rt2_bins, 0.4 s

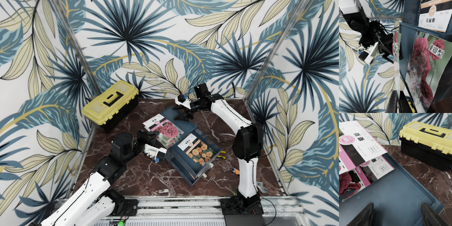R 413 15 237, -5 90 -44, 100 6 2, 69. L 253 110 289, 71 -66 -25, -20 15 -97, 1. Camera -114 62 894, 63 -2 -78, -1 -100 1

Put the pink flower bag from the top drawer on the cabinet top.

0 128 128 128 128 128 128 56 134 136 126 129 126 128 255
